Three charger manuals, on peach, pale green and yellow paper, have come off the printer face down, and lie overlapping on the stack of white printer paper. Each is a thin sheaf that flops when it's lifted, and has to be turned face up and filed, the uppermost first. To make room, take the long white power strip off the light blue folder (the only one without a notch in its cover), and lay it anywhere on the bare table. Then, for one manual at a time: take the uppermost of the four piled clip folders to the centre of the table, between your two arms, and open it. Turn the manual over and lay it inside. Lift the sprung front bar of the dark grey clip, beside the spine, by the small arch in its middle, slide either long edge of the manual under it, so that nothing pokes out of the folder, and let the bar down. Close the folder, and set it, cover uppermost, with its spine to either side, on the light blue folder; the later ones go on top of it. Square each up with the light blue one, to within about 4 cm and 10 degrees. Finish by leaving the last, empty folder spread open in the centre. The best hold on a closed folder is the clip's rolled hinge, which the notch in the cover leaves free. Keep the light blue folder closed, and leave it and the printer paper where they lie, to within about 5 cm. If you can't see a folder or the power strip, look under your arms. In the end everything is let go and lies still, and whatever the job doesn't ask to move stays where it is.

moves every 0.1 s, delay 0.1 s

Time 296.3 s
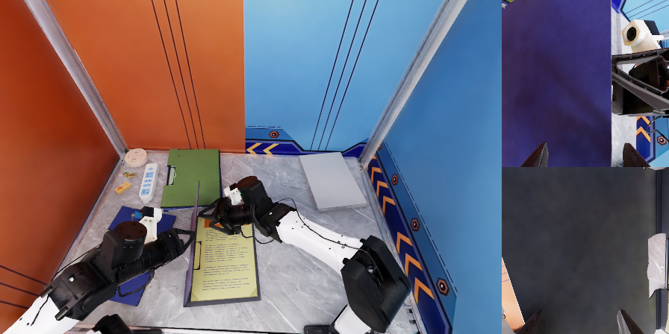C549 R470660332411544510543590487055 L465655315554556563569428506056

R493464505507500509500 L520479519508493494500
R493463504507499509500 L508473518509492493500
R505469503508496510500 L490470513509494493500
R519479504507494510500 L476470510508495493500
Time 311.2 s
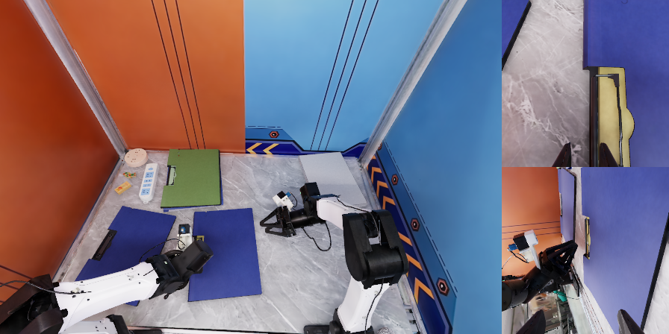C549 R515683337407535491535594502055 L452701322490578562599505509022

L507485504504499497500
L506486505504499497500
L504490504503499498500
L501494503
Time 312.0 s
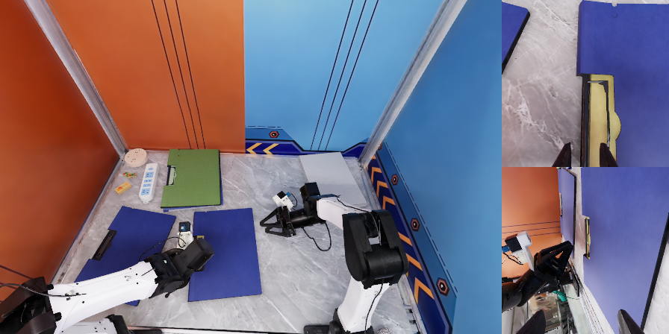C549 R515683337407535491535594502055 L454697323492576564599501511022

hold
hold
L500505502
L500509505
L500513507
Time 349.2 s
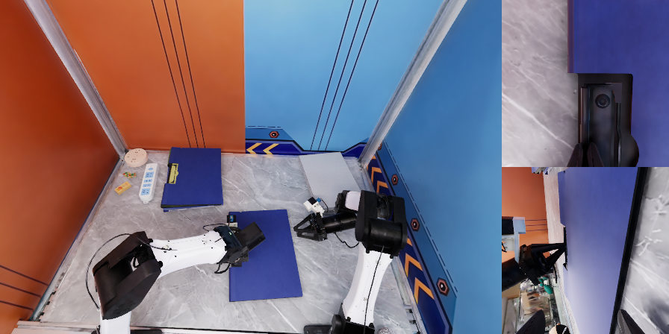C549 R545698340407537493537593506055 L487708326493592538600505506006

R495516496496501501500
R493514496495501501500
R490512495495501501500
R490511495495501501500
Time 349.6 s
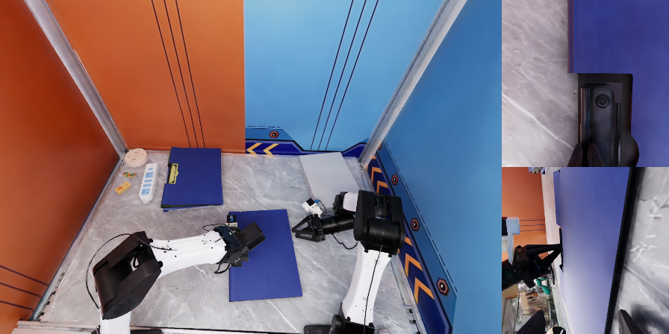C549 R544700340407537493537593506055 L487708326493592538600505506006

R494510495495501501500
R497508498496501501500
R499507498497501501500
R500507498497501501500
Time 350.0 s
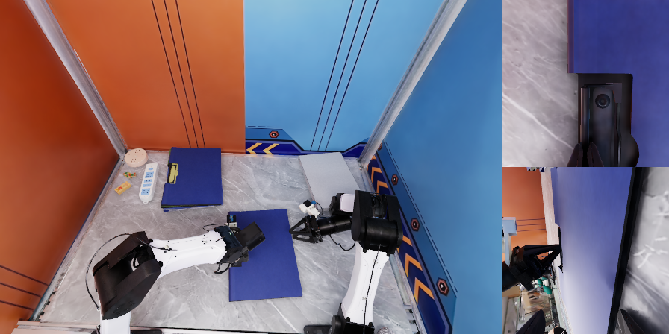C549 R542701339407536492536593505055 L487708327493592538600505506006

R500507497496501501500
R500507497496501501500
R500507497496501501500
R500506497497501501500
R500506497
R501506497
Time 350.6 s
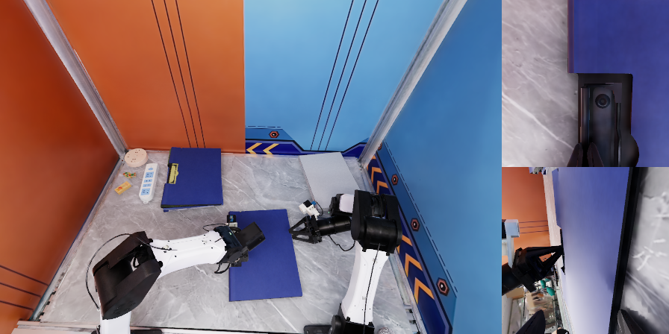C549 R542701339406534493534594503055 L487708327493592538600505506006

R501506497
R502506497
R502506497
R502506497
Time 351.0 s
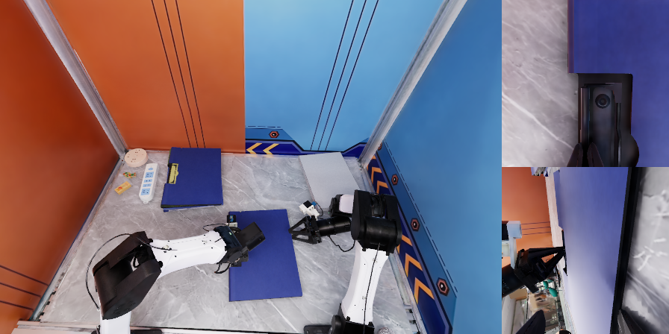C549 R541701339406533494533594502055 L487708327493592538600505506006

R502505497500498497500
R502505497500498497500
R498505497500498497500
R494504496500498497500
R491503496500498497500
R488502496501497497500
R488500496502496496500
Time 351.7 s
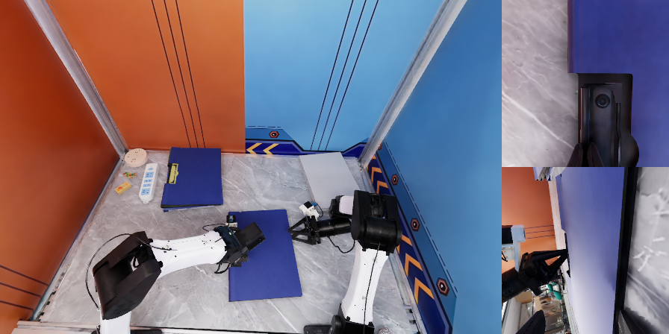C549 R541701339405531496531595498055 L487708326493592538600505506006

R488499496503495496500
R489498495503495496500
R489496495503495496500 L503500500
R490492495502495496500 L504500500
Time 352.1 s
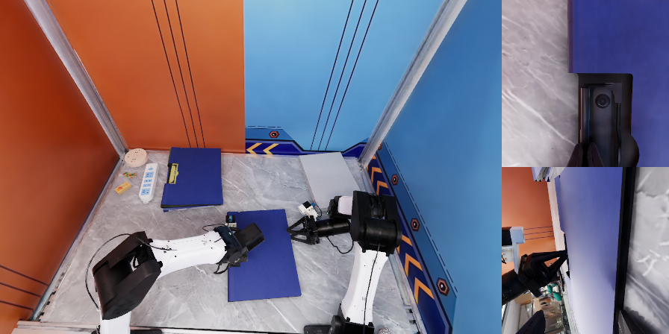C549 R540701339405532496532595498055 L486708326491592538600507507006

R490488495502495497500 L504500500
R490484495502495497500 L505500500
R490480495502496498500 L505500501
R490476495501496499500 L505500501
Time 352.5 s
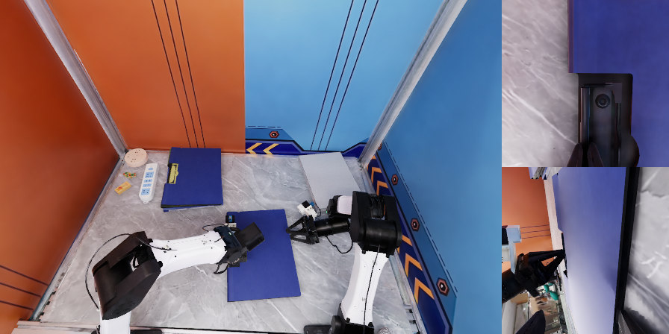C549 R539701339407535494535593500055 L485708326491592538600507507006

R490472495 L505500501
R485469496 L506500500
R482466497 L505500500
R486469500 L504500500
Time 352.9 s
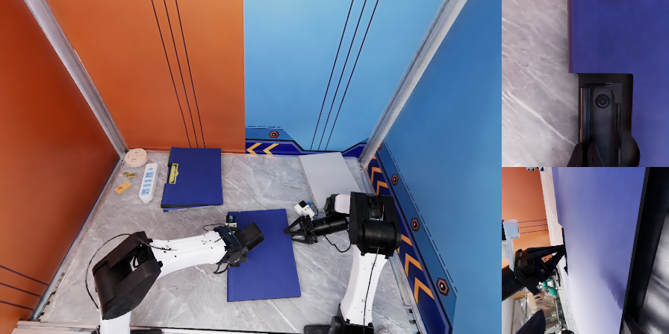C549 R536698337408537490537593500055 L486708326492592538600507505006

R491473502503501502500 L503500500
R495478504503502503500 L502500500
R496480504503502503500
R496480504504502503500
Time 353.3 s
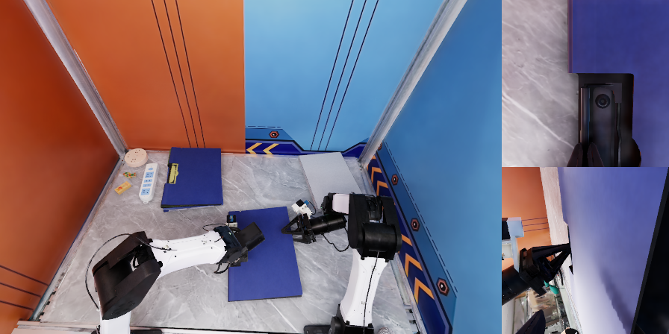C549 R535696337408537489538593499055 L486708327493592538600506505006

R496480504504502503500
R496482504504501503500
R497487504503501503500
R498494502
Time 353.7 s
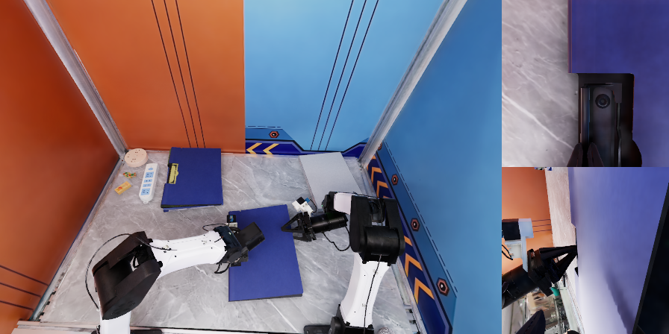C549 R534692337407536492536593501055 L487708327493592538600505506006

R499497501
hold
hold
hold
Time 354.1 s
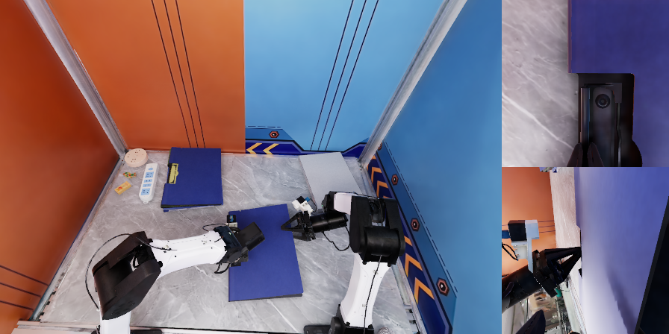C549 R534692338407535492535594501055 L487708327493592538600505506006

hold
L499500499500500500514
L499500499500500500514
L499500500500500501512
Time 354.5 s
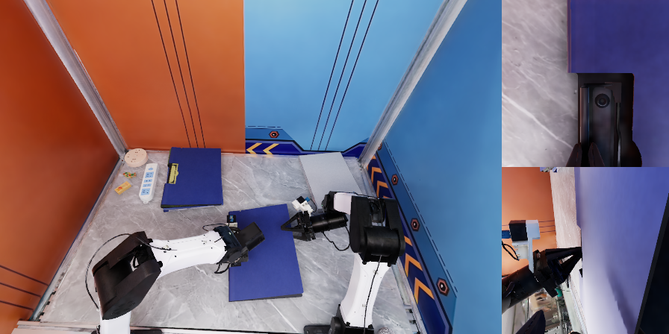C549 R533691338407535492535594501055 L487708326494592538600504506018

hold
L498499501
L498500501
L498483501
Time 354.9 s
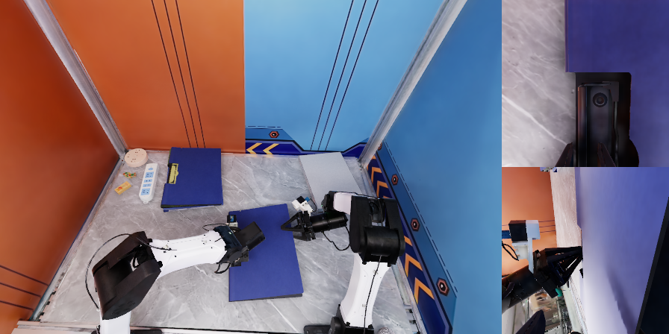C549 R533691338407535492535594501055 L487708326494592538600504506018

L498466501
L492449501503500499505
L483439499505499496505
L476440497509498492517
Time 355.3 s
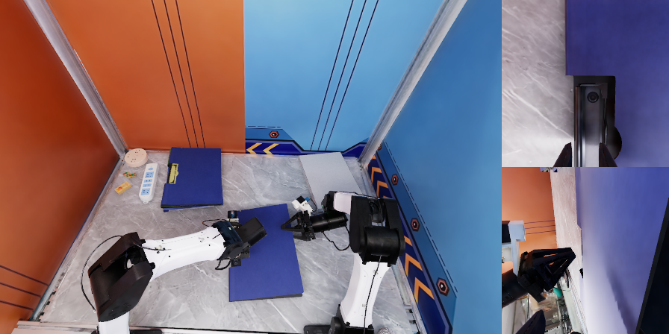C549 R533691338407535492535594501055 L488697327497592540600501506023

L474447497512498489515
R497492501 L472459498513497487523
R493483502500502499500 L474465501515496486516
R487466501500504499500 L480463505517496483523
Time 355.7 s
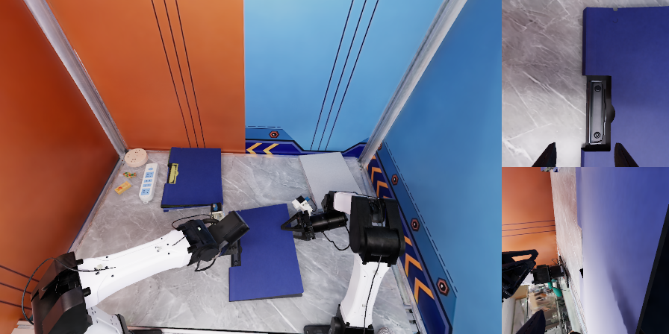C549 R533690338407535492535594502055 L480681324510587549599485508052

R483455500499506500500 L483460507519496482515
R478452498497508501500 L485459507518496480523
R475454498495510502500 L486460505516496479516
R470460499493511502500 L487463502513497478509
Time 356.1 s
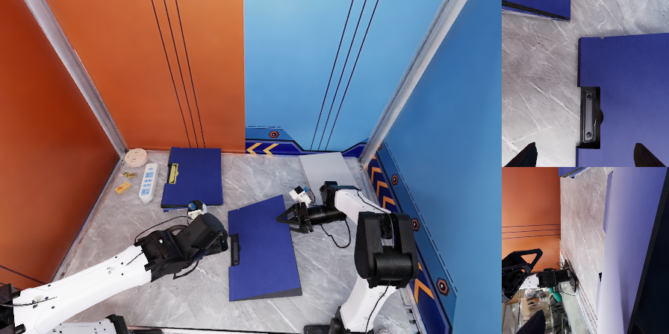C549 R526673337407538498537593506055 L474668324524574562593464507081

R467462501493511502500 L489465499510498476500
R463465504493512502500 L492467495507500474500
R461468506493512502500 L494469493505501473500
R458473508494513501500 L496469490503502472500
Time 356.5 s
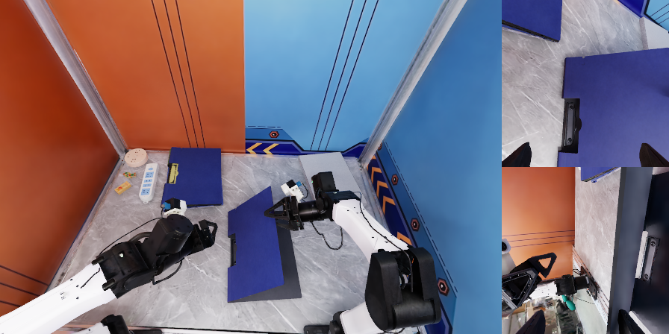C549 R514659333407535502536593501055 L469658323538562569582443507081

R455476511495514500500 L497470489502503472500
R452481512496514500500 L501480492501503479500
R451483513498514500500 L505489496501503487500
R450487514499513500500 L508497499500503493500
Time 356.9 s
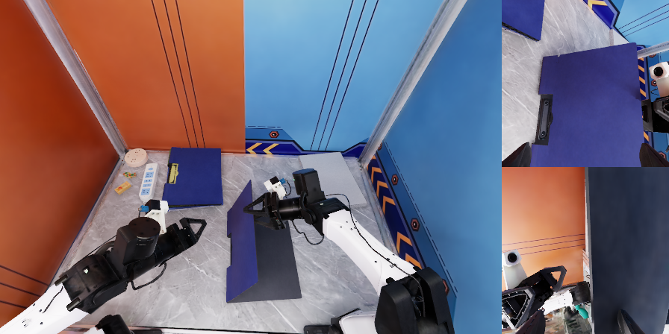C549 R498651331407536505536593495055 L466649319551551570567426506081

R449487516501512501500 L506500502501502496500
R446488518502511501500 L505500503501502497500
R444493520502510502500 L504500503502501498500
R443501519502510501500 L503499503
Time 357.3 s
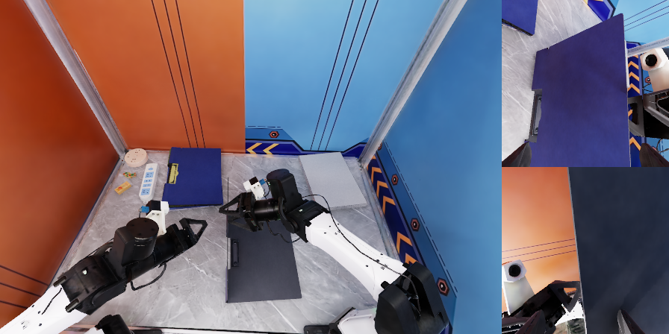C549 R481648329407537506537593493055 L468651319552552568566425506081

R443506518502510502500 L502498502
R460504519503509502500 L501497501
R478500521503509503500 L500498501
R492496523504509503500
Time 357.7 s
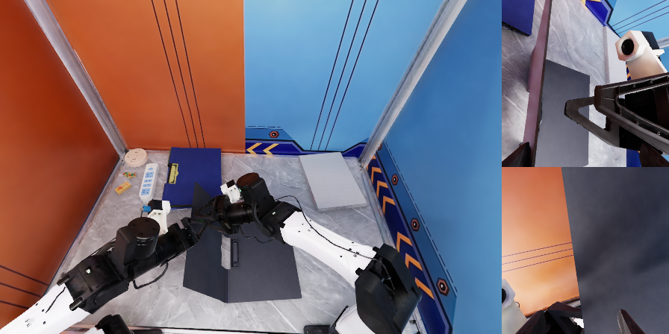C549 R468651328408540507539592491055 L468651320553550568565424505081

R494495520504507504500
R495495519504506504500
R495496518504506504500
R516496518504505502500 L479513498500500500492
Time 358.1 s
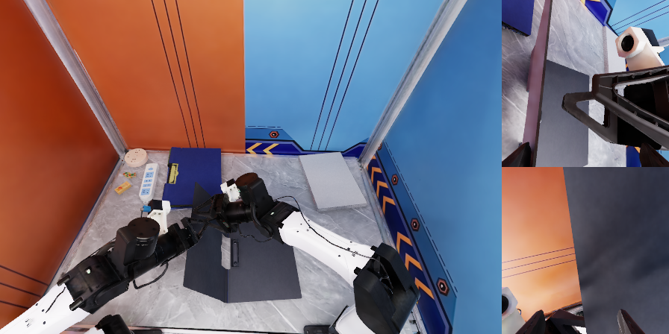C549 R468650330408538511537592491055 L468650320553550568565424505081

R538496516503503501500 L459526496500500500492
R557500514505503495500 L444542494500501500485
R566503506507502490500 L447547490500504500490
R563507497509500485500 L457556488500508500485
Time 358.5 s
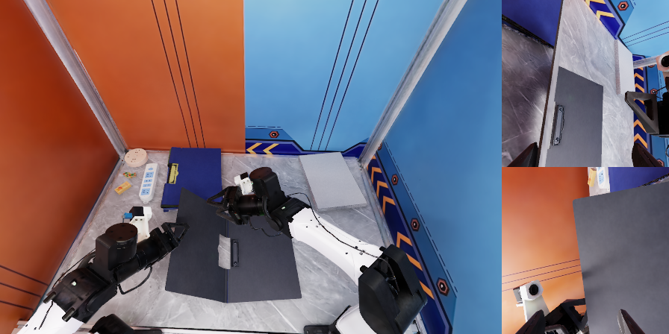C549 R481649338411540521539592492055 L449661321547549574564424510065

R560515494509500480500 L465560488500511500490
R561524494508501477500 L474563488501513500486
R563527497509502475500 L481560490503514499491
R564525499510503474500 L491555493506514499488
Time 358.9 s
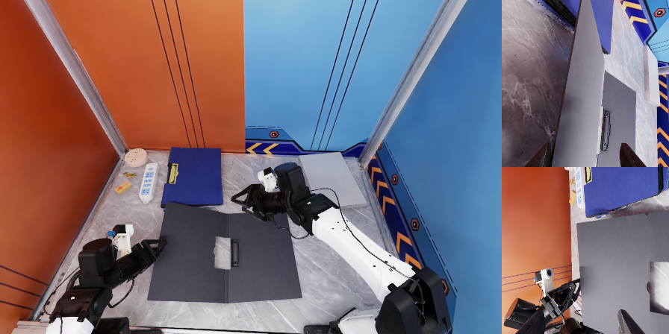C549 R499651340420553529555584498055 L433685319545554571565425516047

R565523499510503474500 L495551496507513499493
R564523499510503474500 L494533499509512500500
R565522500510503474500 L488516504511509500500
R565522500510503474500 L478495507513508502500
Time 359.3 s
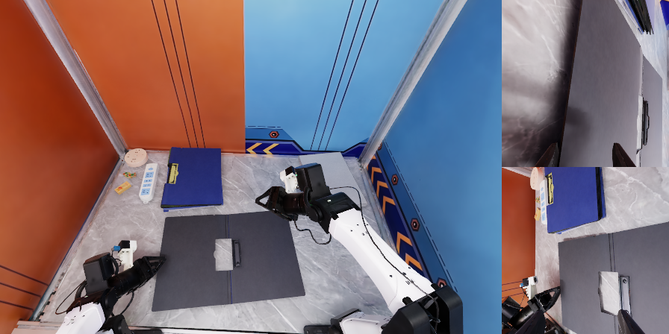C549 R518655343437566540573569501055 L428704316550556566563424517041

R565523499510503474500 L473488504512508502500
R564524498509503474500 L479467503509508502500
R563524499509503474500 L491452500506509500500
R563522500509503474500 L503442494503509498500
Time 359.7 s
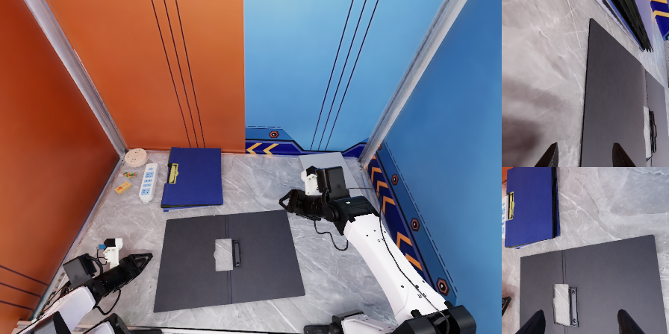C549 R537660345457574551587550502055 L417698320547551572568427508041

R563521501510503474500 L507442489498507494500
R563519502510503474500 L510465486494504491500
R562517504511503475500 L514485486493504490500
R542511503508501482500 L516499486493503490500
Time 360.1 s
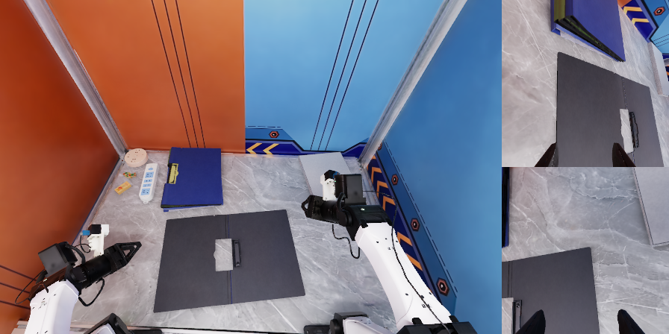C549 R557666346479577560596527499055 L415683320549550572570429502041

R522506501506499488500 L513499490495502491500
R506502500504497494500 L510498493496502493500
R502502498502498496500 L509497495497502493500
R501503496 L507497496498501495500
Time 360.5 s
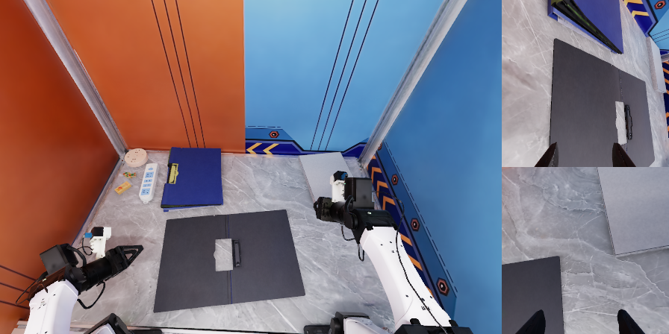C549 R563666348486576563598519499055 L417684318552551569567426505041

R500504495 L504496498499501496500
R499503495 L501496500
R499502497 L500497501
R498501499 L499498501
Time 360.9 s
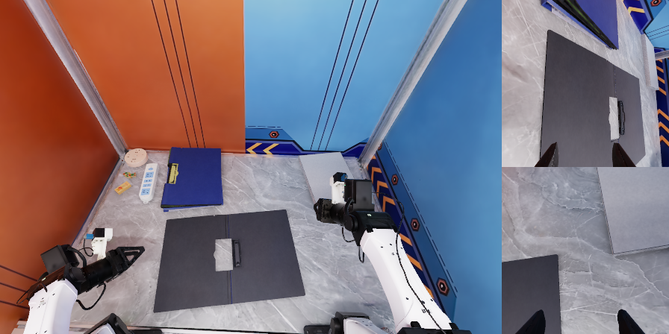C549 R563667346487576563598517499055 L419683317554550568564423505041

R499501499
hold
hold
hold
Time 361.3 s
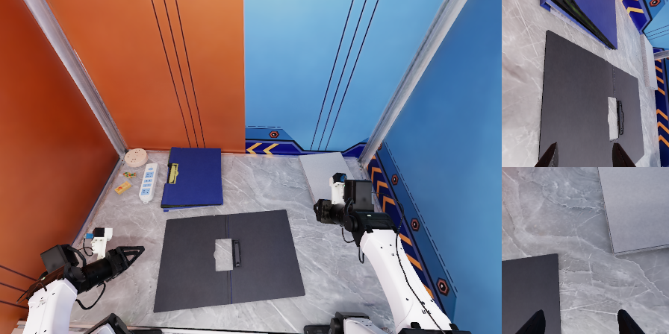C549 R563667346487577563598517500055 L419683317554550568564423505041

hold
hold
hold
hold
